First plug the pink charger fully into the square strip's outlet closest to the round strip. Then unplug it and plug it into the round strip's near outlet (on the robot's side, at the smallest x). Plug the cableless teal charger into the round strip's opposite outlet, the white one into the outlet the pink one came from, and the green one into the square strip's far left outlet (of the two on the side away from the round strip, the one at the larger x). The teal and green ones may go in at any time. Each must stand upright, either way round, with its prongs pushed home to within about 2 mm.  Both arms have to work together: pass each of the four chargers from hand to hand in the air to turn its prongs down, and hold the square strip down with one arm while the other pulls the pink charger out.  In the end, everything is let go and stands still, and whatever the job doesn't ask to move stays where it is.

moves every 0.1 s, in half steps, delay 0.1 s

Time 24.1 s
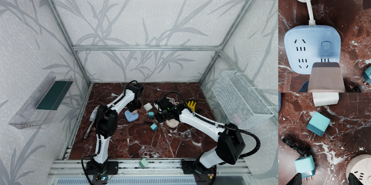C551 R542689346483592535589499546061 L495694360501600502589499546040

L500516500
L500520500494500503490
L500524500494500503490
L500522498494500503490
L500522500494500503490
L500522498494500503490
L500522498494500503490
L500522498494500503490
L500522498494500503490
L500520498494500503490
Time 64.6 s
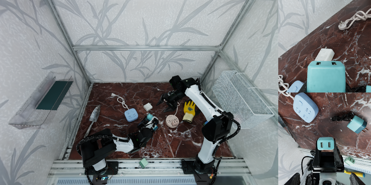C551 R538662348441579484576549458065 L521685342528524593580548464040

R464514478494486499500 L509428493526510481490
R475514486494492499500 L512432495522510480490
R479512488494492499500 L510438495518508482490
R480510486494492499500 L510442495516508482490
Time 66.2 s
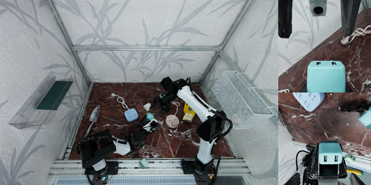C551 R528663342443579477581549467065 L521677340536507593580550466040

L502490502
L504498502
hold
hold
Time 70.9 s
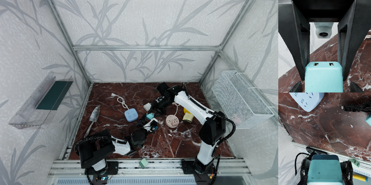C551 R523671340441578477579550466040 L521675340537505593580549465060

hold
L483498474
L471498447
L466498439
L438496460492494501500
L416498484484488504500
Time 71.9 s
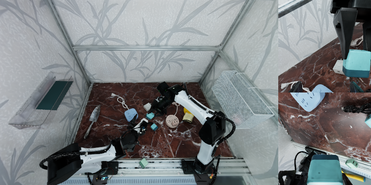C551 R524670341442579478581551469040 L505666335532508595584543468060

R560528514512482475490 L452546521470502517500
R563528510511478473490 L448534527469502513500
R572528515515476470490 L433516537471498509500
R562524514512480475490 L452506525476500504500
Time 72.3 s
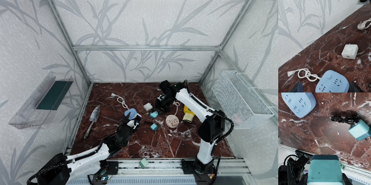C551 R531672344450584480586546479040 L493670341527522594582546466060

R565526512511480473490 L458510520474504505500
R568526513513478471490 L452516525472504505500
R574528517513476469490 L437510532470500505500
R564522514511480473490 L456506522478502504500
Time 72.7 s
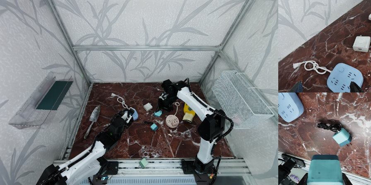C551 R539674346460590483592538489040 L482669347522532592583543465060

R568524513511480473490 L462504520478506504500
R572524515513476471490 L454508525476506504500
R580526516513476467490 L437504534474502505500
R592528519516472462490 L445502532476502504500
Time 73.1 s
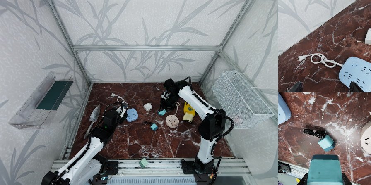C551 R546676350470595488595530499040 L472668352518542589584540464060

R603530522518468458490 L460506522476506504500
R588528515513472465490 L481510510482508504500
R582528514513474467490 L496512502488508503500
R574528515515476470490 L506510495492508501500
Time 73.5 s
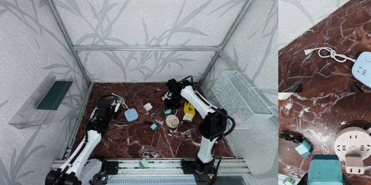C551 R557680354485599492598516512040 L464667357516550585584539462060

R568526513513478473490 L504506498496506500500
R556522513514482479490
R541516512515486484490
R531516505511490487490
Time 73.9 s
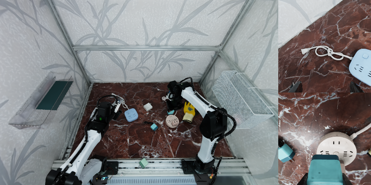C551 R564686355494600495598507521040 L465668356518552584583538459060

R527514505509492489490
R524508504509494489490
R522508502507496491490
R522508500505496491490
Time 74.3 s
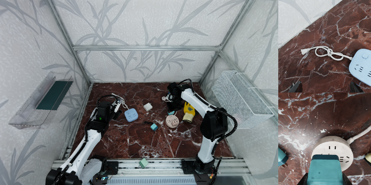C551 R565689356497600497597504523040 L465668357518552583583538458060

R520508498505496493490
R520508498505498493490
R522504496503498492490
R520498498505498491490
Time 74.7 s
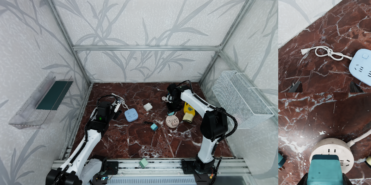C551 R565692356497600498597504524040 L465668357518552583583538458060

R520494498505498493490
R520494496503498494490
R520492494503498492490
R520492494503498492490
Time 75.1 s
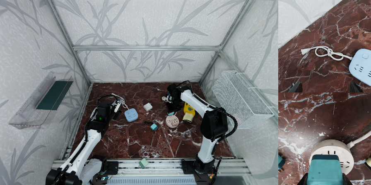C551 R566692357497600498597503524040 L465668357518552583583538458060

R518492494501498494490
R514496497
R510500497
R504502496
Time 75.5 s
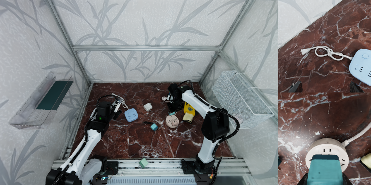C551 R568691357499600501597501525040 L465668357518552583583538458060

R501502494
R499502494
R500502496
R498502496
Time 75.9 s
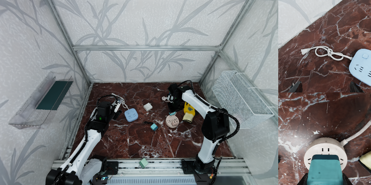C551 R568691356500600500597500525040 L465668357518552583583538458060

hold
hold
hold
R498508498502500502490
R498514498
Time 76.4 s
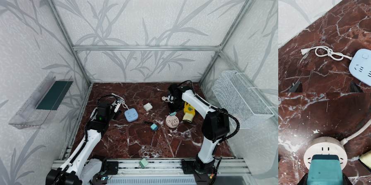C551 R568691356500600499597500525040 L465668357518552583583538458060

R498516498506500501490
R495510509510500503490
R493506515513500505490
R492498519513500505490
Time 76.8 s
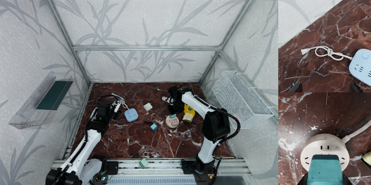C551 R569695353501600497597500525040 L465668357518552583583538458060

R494496517510500503490
R493494515508500503490
R495494513508500503490
R495494513506500503490
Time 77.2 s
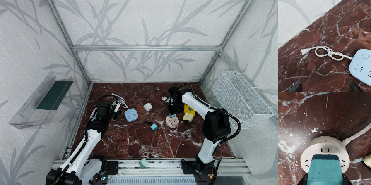C551 R569695354500600499597500525040 L465668357518552583583538458060

R495494513506500503490
R495494511506500501490
R495494509
R497494506
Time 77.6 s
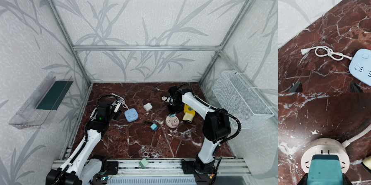C551 R569695355500600501597500525040 L465668357518552583583538458060

R498496504
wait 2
R498504500
R500508500498500500490
R500512500496500498490
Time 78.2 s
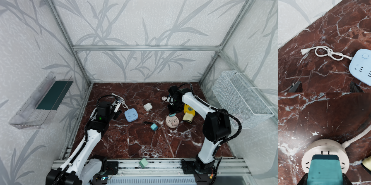C551 R568695356499600502597500525040 L465668357518552583583538458060

R500516498494500499490
R500520498494500499490
R502522496492500497490
R502522496492500497490
R502522496492500497490
R502522496492500497490
R500522496492500497490
R500520498494500499490
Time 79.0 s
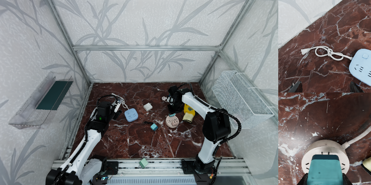C551 R568696356500600501597500525040 L465668357518552583583538458060

R500510498
hold
hold
hold
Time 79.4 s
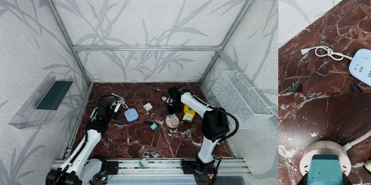C551 R568698355500600499597500525040 L465668357518552583583538458060

R502508496498500500490
R501518492
R503526490496500498490
R505534485494500499490
R504536483494500497490
R506542481492500497490
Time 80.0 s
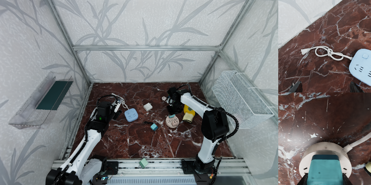C551 R568699355500600499597500525040 L465668357518552583583538458060

R506544479492500497490
R508546477490500497490
R506536479490500497490
R506536479490500497490
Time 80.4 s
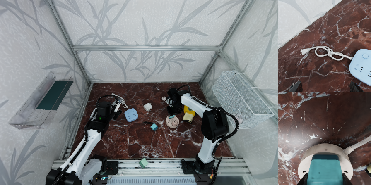C551 R569700355500600499597500525040 L465668357518552583583538458060

R506536479490500497490
R506536479490500497490
R501518490498500498490
R498500502506500501490
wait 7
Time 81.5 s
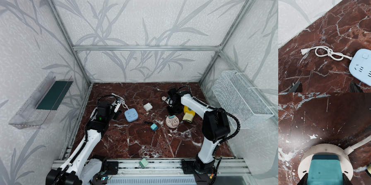C551 R569700355500600501597500525040 L465668357518552583583538458060

hold
hold
R500500498498500500527
R500500498498500500527
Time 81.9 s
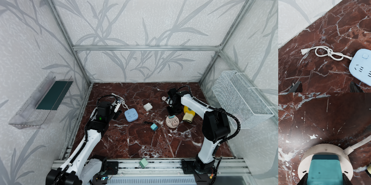C551 R568700355500600502597500525044 L465668357518552583583538458060

R500500500498500500518
R502500496
R502500496
R502500496
R502466496
R502434496
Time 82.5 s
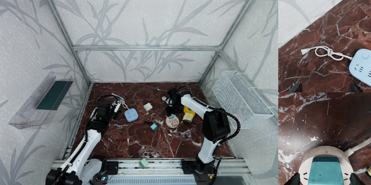C551 R568700355500600502597500525065 L465668357518552583583538458060

R495418490500494500500
R490418481500490500500
R479444452498476498500
R468458439498464498500
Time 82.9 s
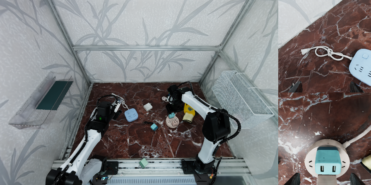C551 R567692355500600502596500527065 L465668357518552583583538458060

R461474432500454500500
R460490424500448500500
R460500424500446500500
R457502430502446500500
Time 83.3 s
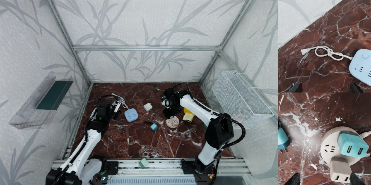C551 R560689344500600500588500548065 L465668357518552583583538458060

R452500439504444502500
R452500441504446504500
R452500441506446503500
R454500440507446505500
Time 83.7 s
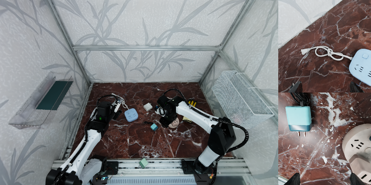C551 R552691332502600498571500570065 L465668357518552583583538458060

R452500441507446505500
R452502442505446506500
R450504443505446506500
R450504441504446504500
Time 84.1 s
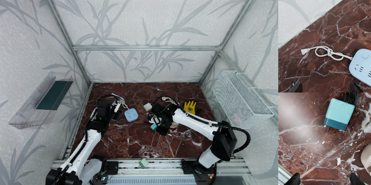C551 R544692320501600499549501587065 L465668357518552583583538458060

R452504439505446506500
R452502439505446506500
R452502441503448506500
R450502441503448506500
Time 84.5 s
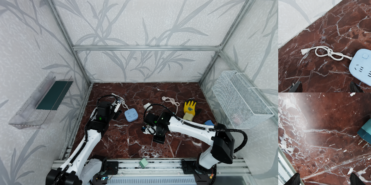C551 R536694309502600499522501598065 L465668357518552583583538458060

R450506441502448504500
R448508439502446504500
R446512441502446502500
R444510443502446502500
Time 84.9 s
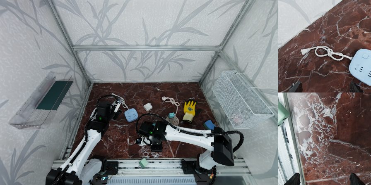C551 R529695297501600499495501600065 L465668357518552584583538458061

R438508444502446504500
R438506444501446506500
R440506444501448506500
R445506449500452504500
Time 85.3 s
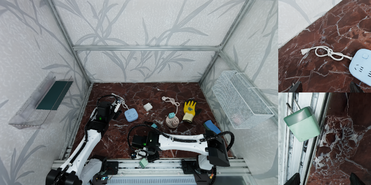C551 R521697287502600500467501595065 L465668357518552584583538458061

R454502462500462504500
R461502470500468504500
R467502475500472504500
R470500477500474504500
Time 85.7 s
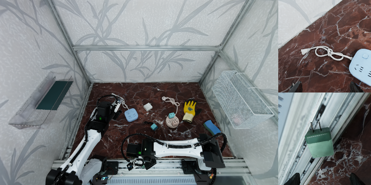C551 R515698280502600500450501587065 L465668357518552584583538458061

R472502479500478502500
R474500484500482502500
R481500490500486502500
R483500490500486502500
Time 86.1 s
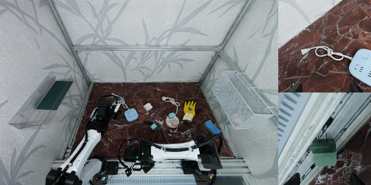C551 R512699276501600500442500582065 L465668357518552584583538458061

R485500489500486502500
R480500486500484502500
R483500488500486502500
R485500493500490502500
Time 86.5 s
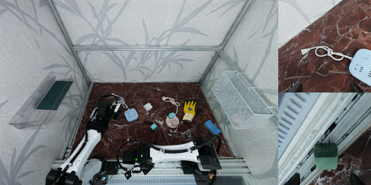C551 R511699274501600500438500578065 L465668357518552584583538458061

R490500497500494502500
R490500499
R490500501
R490500499
R492500499
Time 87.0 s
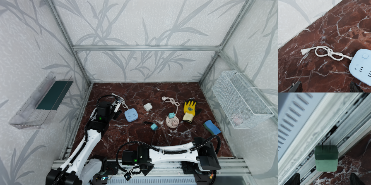C551 R510699274501600500436500577065 L465668357518552584583538458061

R494498501
R496498500
hold
hold
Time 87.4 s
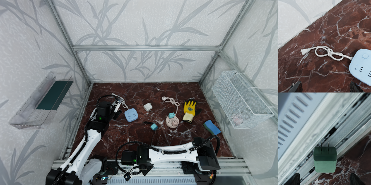C551 R510699274500600500435500576065 L465668357518552584583538458061

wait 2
R500522500
R500538498500498498500
R502548498
R508552497
